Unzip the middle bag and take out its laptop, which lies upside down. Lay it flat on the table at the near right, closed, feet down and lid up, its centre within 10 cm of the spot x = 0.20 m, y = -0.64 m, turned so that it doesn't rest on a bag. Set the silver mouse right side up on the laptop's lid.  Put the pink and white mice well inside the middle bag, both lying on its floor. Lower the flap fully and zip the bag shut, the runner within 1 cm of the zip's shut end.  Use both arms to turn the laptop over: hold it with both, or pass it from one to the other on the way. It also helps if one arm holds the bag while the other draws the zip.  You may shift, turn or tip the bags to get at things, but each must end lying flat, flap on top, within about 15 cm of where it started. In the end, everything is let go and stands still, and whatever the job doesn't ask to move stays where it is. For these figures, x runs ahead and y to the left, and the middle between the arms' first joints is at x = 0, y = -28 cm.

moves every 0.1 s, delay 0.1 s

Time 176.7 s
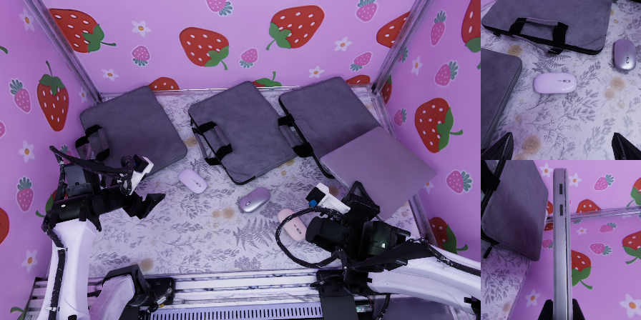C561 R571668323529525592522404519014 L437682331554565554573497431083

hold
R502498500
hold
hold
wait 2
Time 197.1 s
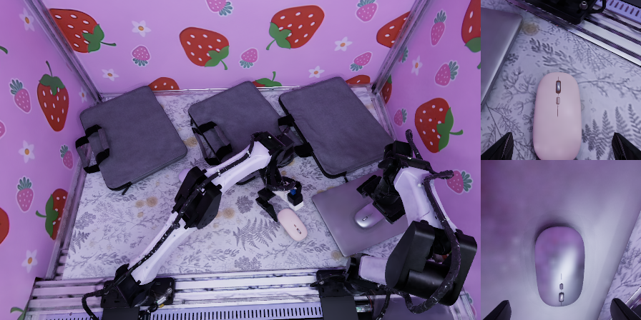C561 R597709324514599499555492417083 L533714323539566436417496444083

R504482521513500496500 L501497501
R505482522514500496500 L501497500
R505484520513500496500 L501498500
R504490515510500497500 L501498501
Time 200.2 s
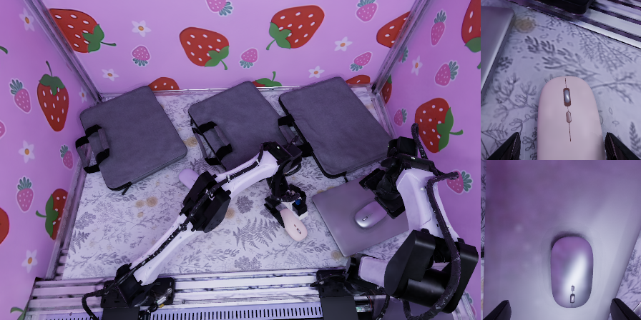C561 R598705328516598510555499417083 L538723320538567436413501450070

L494519495497501504495
L495518497498500504500
L496515499
L498508500
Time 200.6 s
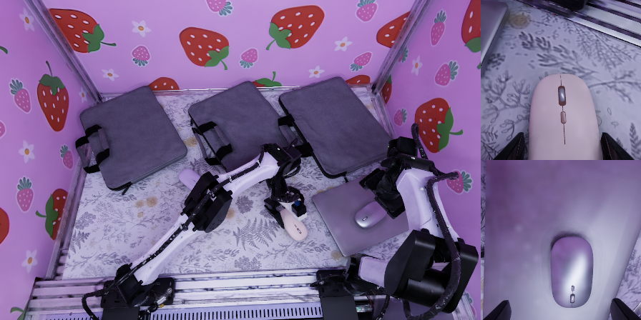C561 R598705328516598510555499417083 L537726319536566434413497451064

hold
L499501501501500500495
L499501501501500500495
L499501501501500501490
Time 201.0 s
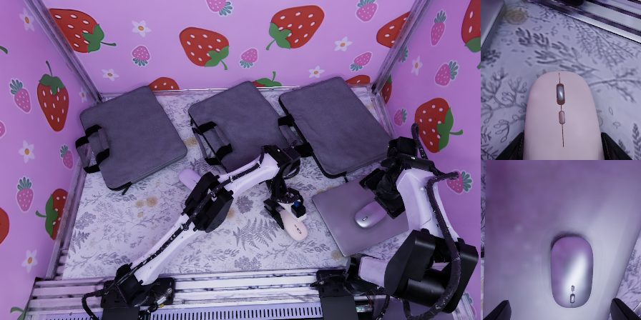C561 R598705328516598510555499417083 L537727319536565433413497451061

L498500500501500502490
L497500501501500502490
L497500501501500502495
L497500501501500502495
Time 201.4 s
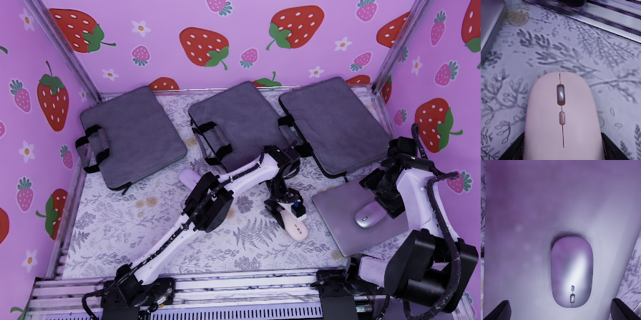C561 R598705328516598510555499417083 L537727319536565433413498451058

L498500500501500502495
L498500500501500501505
hold
hold
hold
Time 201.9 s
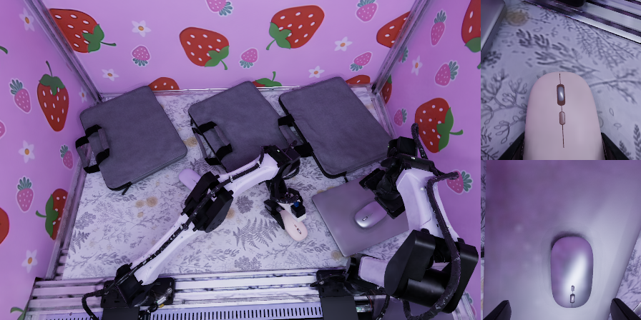C561 R598705328516598510555499417083 L537727319536565433413498451058

hold
L499493501500499501500
L499486501500497501500
L500468500500492501500
L501450500500488500500
L499440498501483497500
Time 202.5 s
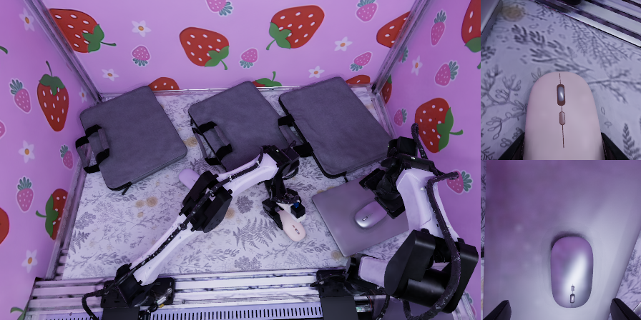C561 R598705328516598510555499417083 L534726318534568434415492448058

L500431496502478492500
L490440490502472489500
L487450489503468487500
R495500503501498499500 L482464489503465486500
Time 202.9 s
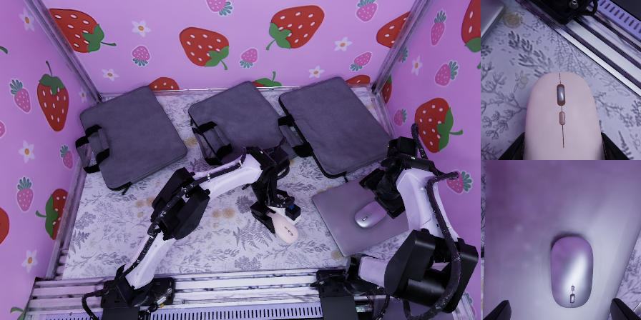C561 R598705328516598510555499417083 L524714312541572444429487431058

R490500507502496499500 L484470493505463485500
R476499516505491498500 L483471495505462484500
R466498523507488498500 L484468496506461484500
R452497533511483497495 L485465499506463483500
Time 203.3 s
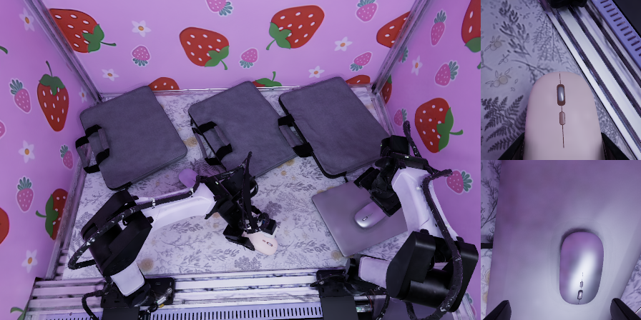C561 R593705331515598512562500422083 L507712302555575464459488410058

R445496539513481496495 L485465501506465484500
R440495544515480496490 L485468512505468485500
R440495547515480496492 L482471521504471487500
R441493551516480496491 L482475540503476488500
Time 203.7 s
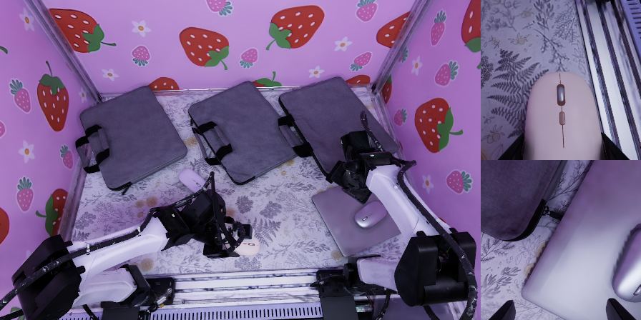C561 R573705340512596525581505442074 L493709299566575492493495400058

R440491554518479497495 L480478555503481489500
R438490555519479497493 L479481564503486490500
R437490555519477497495 L479482563503491490500
R435490556519476497492 L482479562504495489500
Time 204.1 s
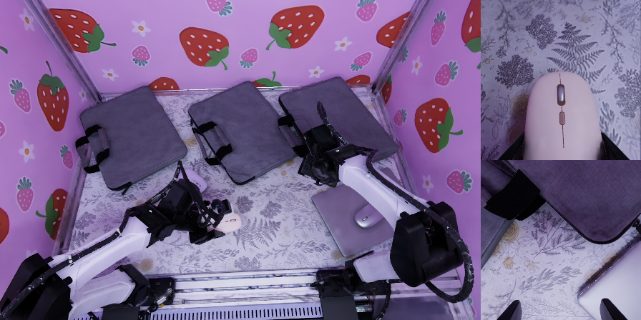C561 R552705352505592539593509465064 L480710315565575513524495403058

R434489556519475497495 L485474565507497488500
R433488555519474497493 L486472567509498488500
R431487555519474497495 L485474568509498489500
R431487554519473497493 L483475569510498489500
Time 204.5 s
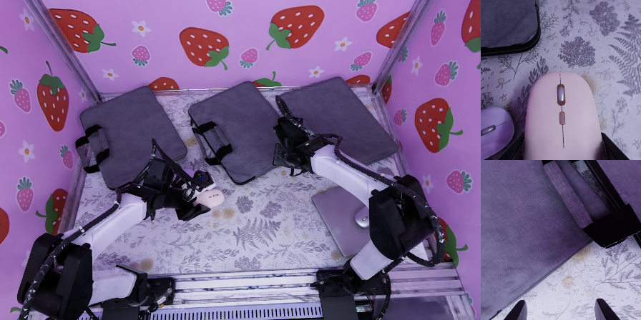C561 R531704366494586550599510493055 L467710334562576521540493409058

R429487553519473498495 L482476570510497490500
R432489548518473498494 L481476571510497490500
R434491543516474499500 L480476572510496490500
R444496531514478499500 L481477570510496491500
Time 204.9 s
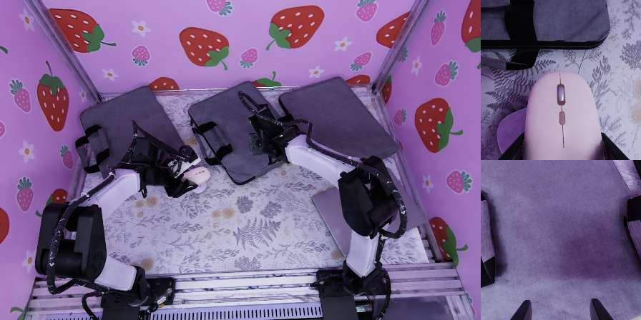C561 R510704381482579559598506521048 L456711353559575530551494414058

R452501522512482500500 L482478566510496491500
R460508512510485501500 L490478553510499492500
R463511508509487501500 L496478541510501492500
R464514505509488502500 L504478527509503492500
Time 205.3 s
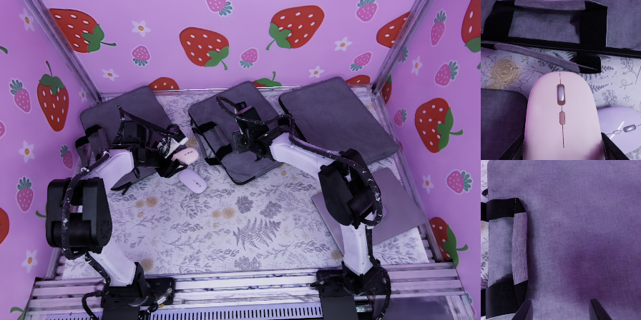C561 R498707386473575561592501539047 L446711369555575537560495420058

R463515504509489502500 L508478519509504492500
R467513503508491503500 L509478516509505492500
R473512503507492503500 L509479515509505492500
R482505503505495503500 L509479515509505492500
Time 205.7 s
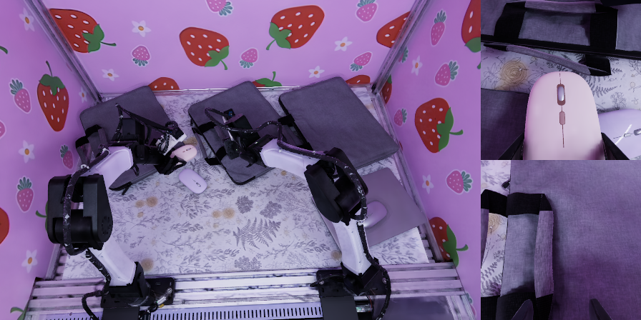C561 R489713386468572561588499548047 L445711371555575537561495421058

R488500504504497503500 L509479515509505492500
R491499503504498503500 L509480514508504493500
R492499502503498503500 L508484511507504494500
R492499502503499503500 L507490506505504495500
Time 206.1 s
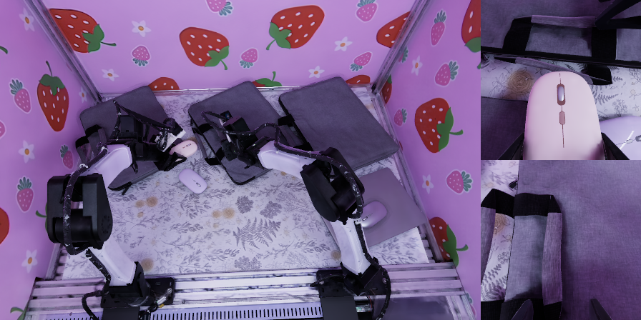C561 R487714386466571562587498550047 L446707374558571540559497420058

R493500501502499503500 L505495502502503497500
R494501500 L502499500
R496503499
R499504499
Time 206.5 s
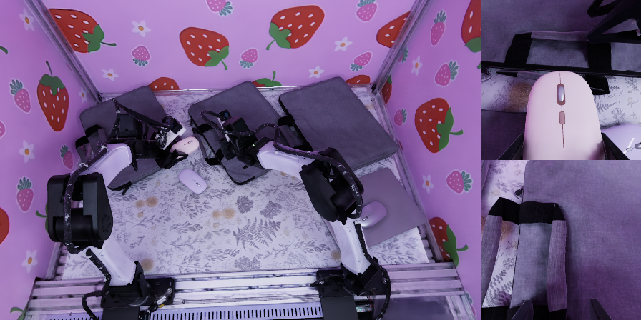C561 R486713387464569563586499551047 L447705375562567540557497418058

R501504499
R502504498
R502503499
R502502499
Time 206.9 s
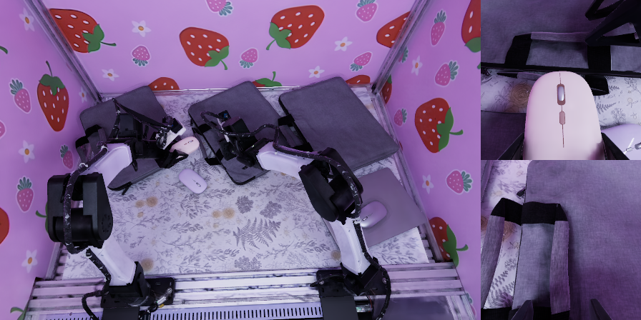C561 R485714386463568563586499551047 L447705375562567540557497418058

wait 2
R497507503500499500500
R493513507500498500500
R490519512
R488518517500498500500
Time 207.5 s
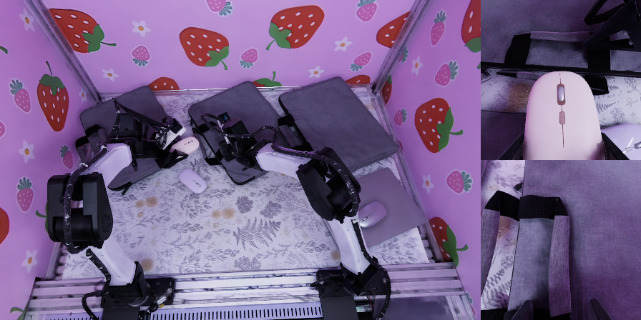C561 R485717387463569562586499551047 L447705375562567540557497418058

R490512518
R494512515
R499509507
R503505503498500498500
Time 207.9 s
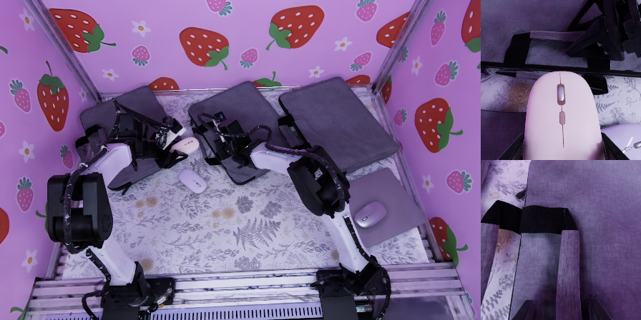C561 R480720391461567564585500553047 L447705375562567540557497418058

R505505500498500497500
R505506500498500497500
R505506500498500497500
R505506500498500497500
R505506500497500497500
R505506500497500497500
R505505500498500498500
R504505500
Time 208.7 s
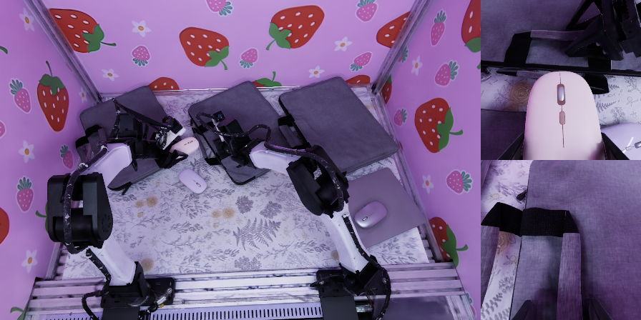C561 R480720392461567563585499553047 L447706375562568540557497418058

R504505500
R504505499
R503505499
R503505499
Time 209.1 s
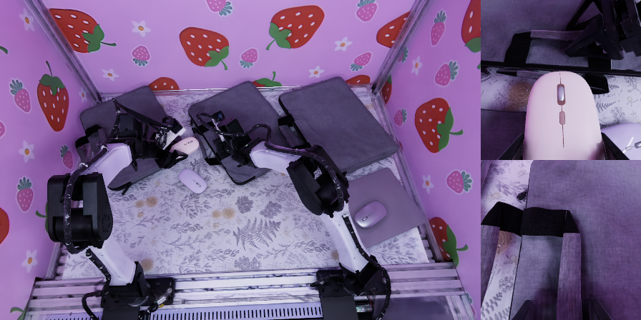C561 R480720392461567563584500554047 L447706375562568540557497418058

R503505499
R503505499
R503505499
R503504499
R502504499
R502504499
R502505499
R502504499
R502504499
R502504499
R502504499
R502504499
R502504499
R502504499
R502504499499501499460
R502503499499501499460
R500503498499500499472
R497502496499499499481
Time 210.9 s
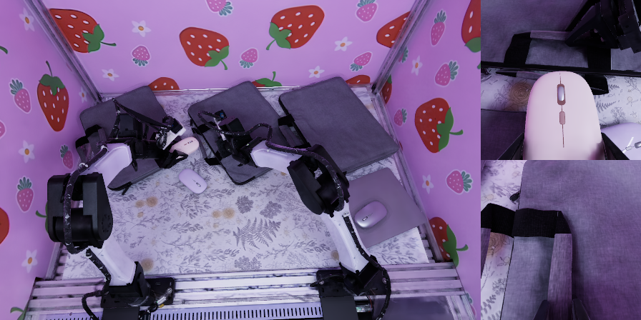C561 R481720393462567564585499552019 L447706375562568540557497418058

R497502496499499499481
R497502496499499499481
R498502497
R499502498
R500502498
R500502498
R500502499
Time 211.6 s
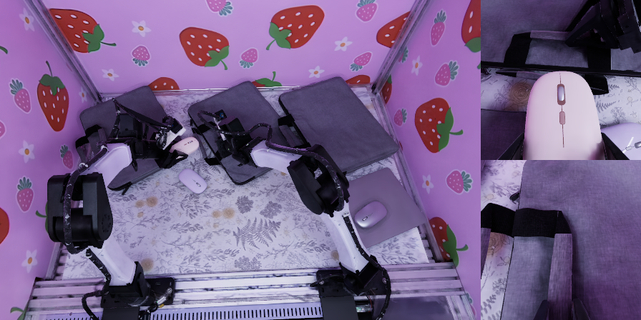C561 R481720393462567563585499552020 L447706375562568540557497418058

R501502499
R500502499
R500502499
R500502499
hold
R500502499
hold
R500502499
R501497499499500502490
R501493499498500504490
R502480500495500509490
R501467499492500514490
R502453500489499520490
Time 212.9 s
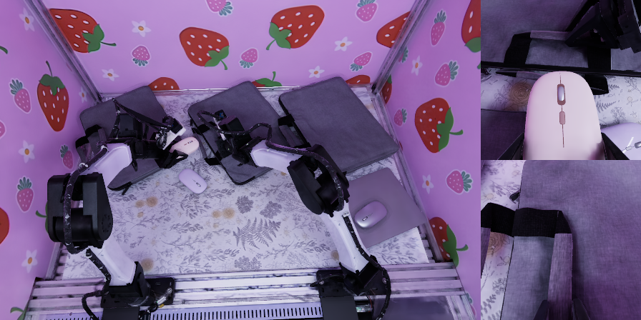C561 R481720393462568563585500552020 L447706375562568540557497418058

R504440501486500526490
R505426504486501531490
R506417508487503535490
R510415510487504536490
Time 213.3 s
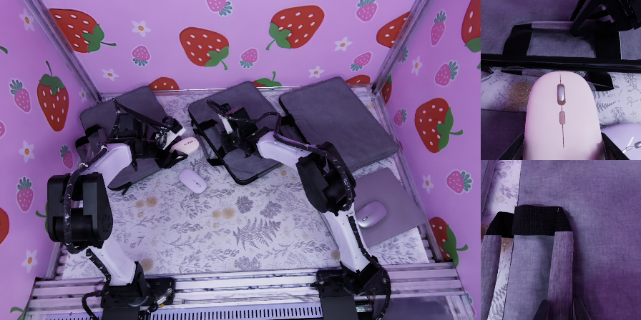C561 R483714392453571553583515554020 L447706375562568540557497418058

R513415513487504535490
R517419515488505534490
R520422516489505533490
R518433514491506528490
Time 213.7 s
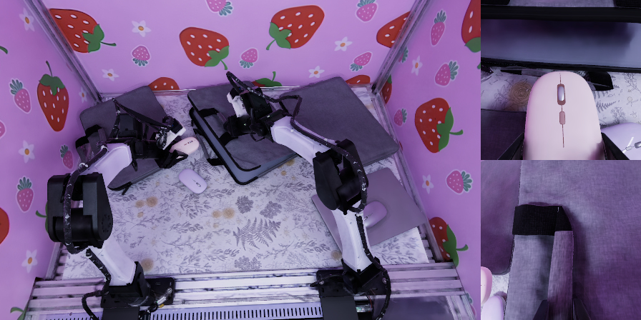C561 R486700394438567542577540550020 L447706375562568540557497418058

R516442513493506523490
R511452511496507518490
R508459510498507514490
R507463509500507512490
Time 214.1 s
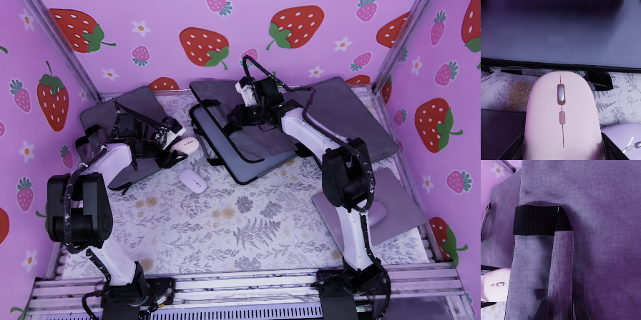C561 R489692396430561537571553546020 L447706375562568540557497418058

R506464509500507512490
R506464509500507512490
R506464509500507511490
R505466508500507510490
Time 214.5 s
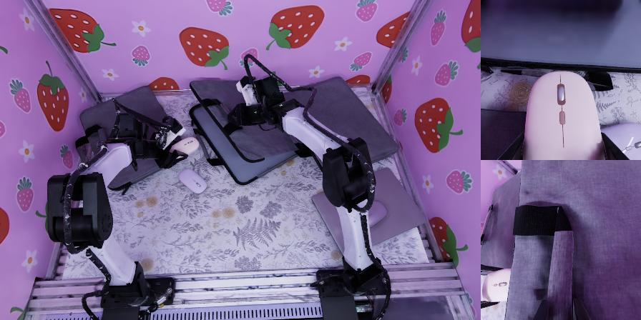C561 R489691396429560537570555545020 L447706375562568540557497418058

R503470507501506508490
R500475505502504506490
R496480502503502504490
R494484500504500502490
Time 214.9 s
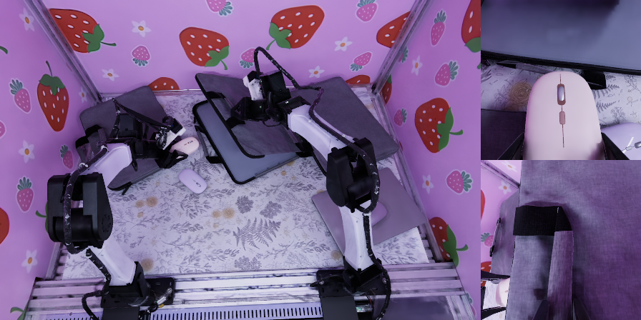C561 R492687398428557539569561538020 L447706375562568540557497418058

R495487499505498501490
R495489500505498500490
R497491500505498500490
R497491501505498500490
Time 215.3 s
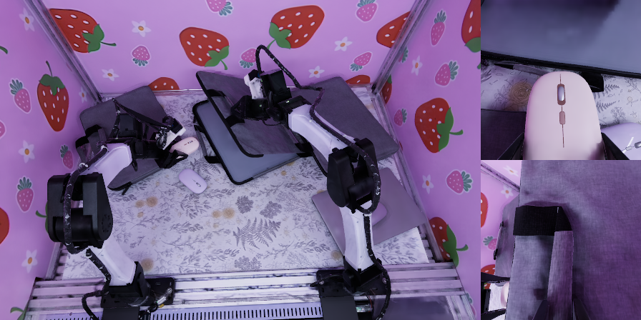C561 R492686399428556540569563536020 L447706375562568540557497418058

R498491501505498500490
R498491501505498500490
R498492501505498500490
R498492501505498500490
R498493502505498500490
R498494502504498500490
R497495502504498500490
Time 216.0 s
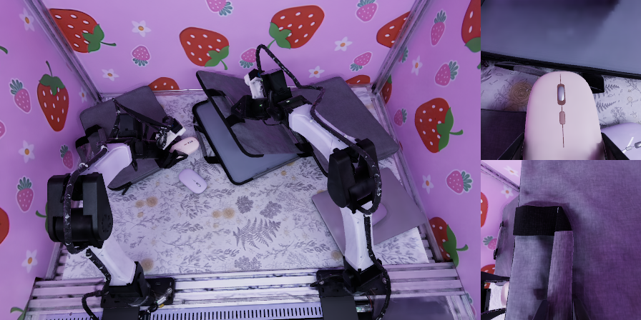C561 R492685398428557540569562536020 L447706375562568540557497418058

R497495502504499500490
R497495502504499500490
R498495502504499500490
R498496503503499501490
R499496503
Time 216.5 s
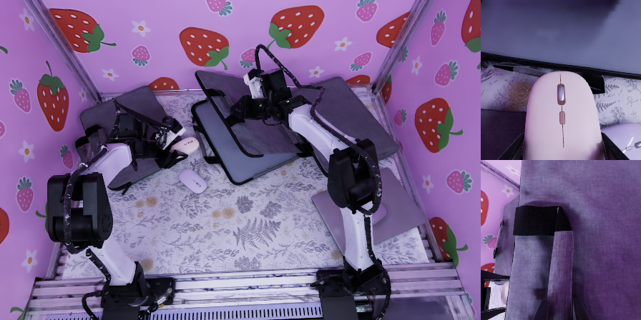C561 R492685398428556540569561538020 L447706375562568540557497418058

R499497503
R499497503
R499497503
R499498502
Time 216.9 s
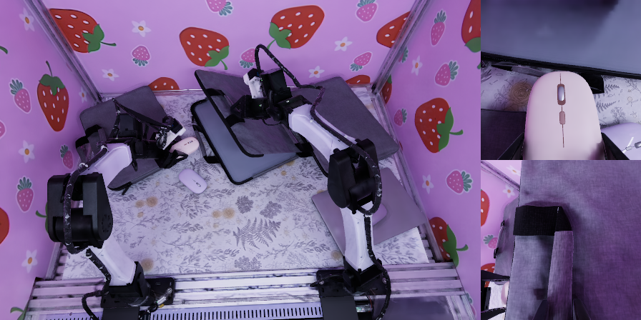C561 R492685398428556541569561539020 L447706375562568540557497418058

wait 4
L505502505
L510505509
L520510518
L528516525
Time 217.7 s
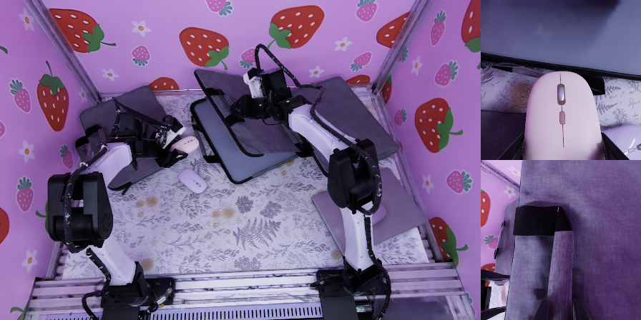C561 R492684398427555541569561539020 L448706377562567541557497418058

L528516523
L528516525
L527514528
L526513528
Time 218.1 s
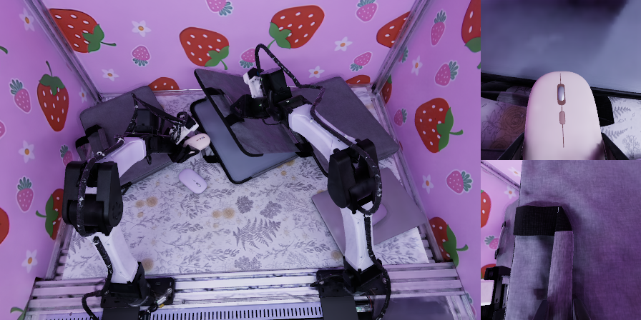C561 R491684399427555541569561539020 L457710383562568539556496417058

L528515528
L531517527
L528515525
L530516525
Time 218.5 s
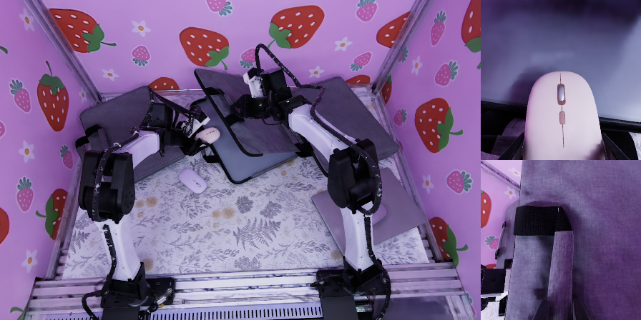C561 R491684399427555541568562539020 L465714392562568539556497417058

L531517524
L523513519
L526514517
L531514518
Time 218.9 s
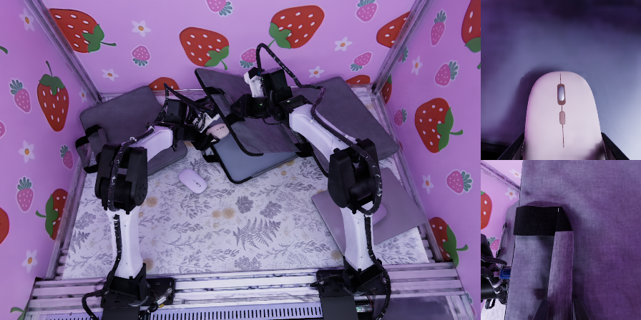C561 R492684399427555541568562539020 L472719399562568539557497418058

L527510516
R500502500 L527512514
R500502500 L526510514
R500502499 L525512518
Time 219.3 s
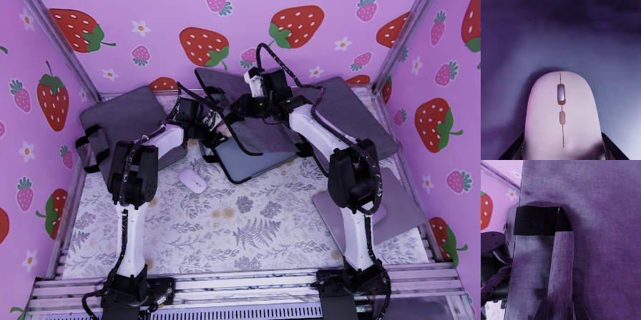C561 R492684399427554541568562539020 L480722403562568539556497417058

R500502499 L524517514
R500502499 L520518509
R500502499 L518515507
R500502500 L512511505
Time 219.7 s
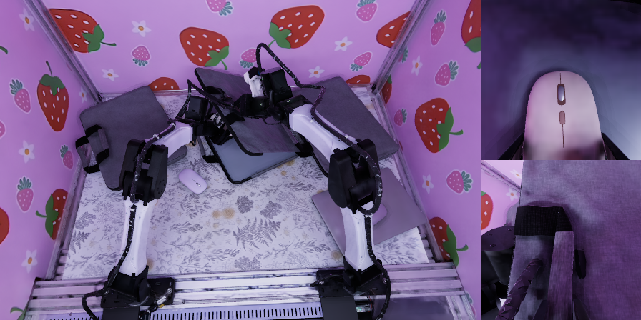C561 R492684399427554542568562539020 L486725408562568540557498418058

R499502499 L509508502
R499502498 L509507499
R499502498 L509507498
R499502498 L509507498
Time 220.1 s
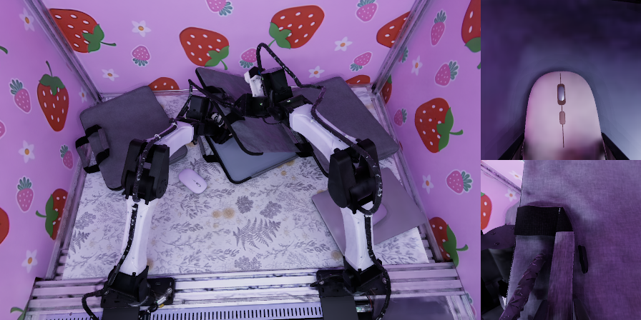C561 R492684399427554542568562539020 L486725410561568541558497418058

R498502498 L509507498500500501514
R499502498 L509507498500500501508
R498502498 L509506497
R498502498 L509505496
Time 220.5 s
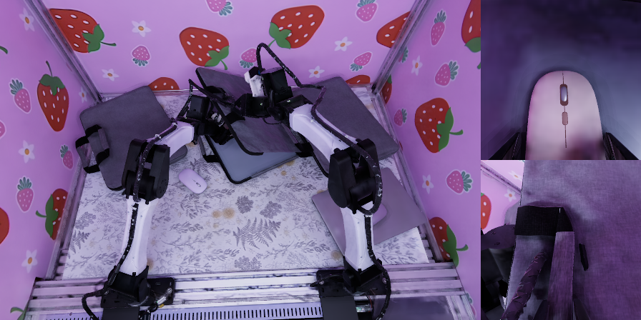C561 R492684400428554542569561539020 L486726411560568542559498419068

R498502498 L508505495
R497501497 L507503495
R496501497 L506503495
R496501497 L504502495499501500515
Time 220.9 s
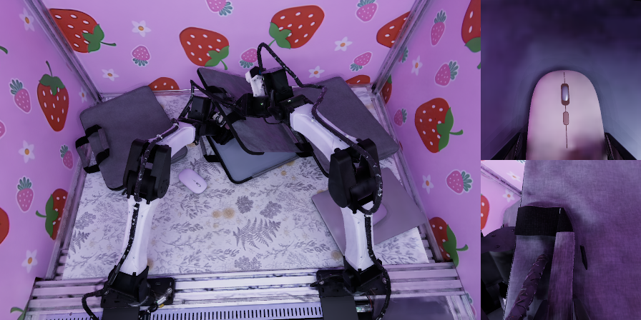C561 R493684400428555543569561539020 L487726411560568542559498419067

R495500496 L503502496499501500515
R495500496 L495498492499501500508
R495500496 L487494487
R495500497 L476489481
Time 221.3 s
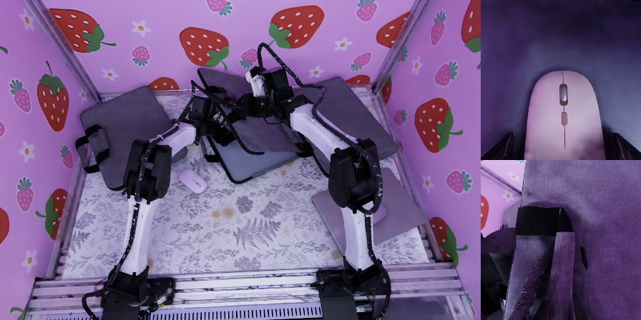C561 R493684400428555543570560539020 L488727410561567543558499419081

R495500497 L464482476
R497500498 L454476477
R502500501 L448469481
R507501506498504500490 L447464485
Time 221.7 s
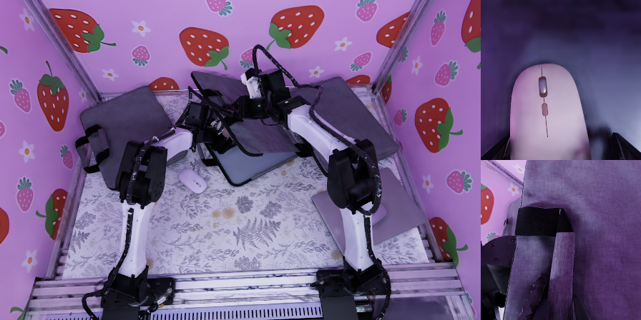C561 R489684397426554539567561543020 L485726401560570539556497417081

R512502510499506499490 L447461490503498498500
R514502511499507499490 L450462493503498498500
R512502510499506499490 L455467493503499498500
R511502509499506499490 L461473493
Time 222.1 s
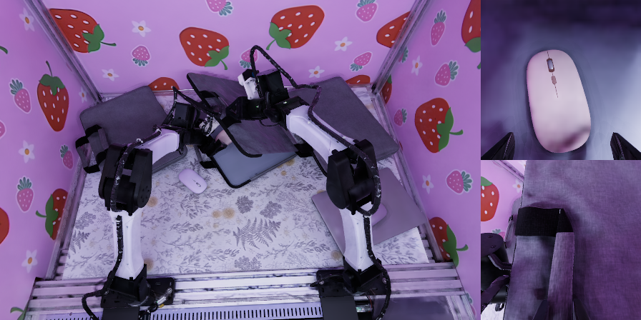C561 R488683396424553537565562545020 L476720395560570538556497417081

R513504509499507498490 L462473496503499498500
R511505507498506498490 L464470500504498497500
R506504503499503498490 L468472499503498498500
R501504499 L470477497502498498500
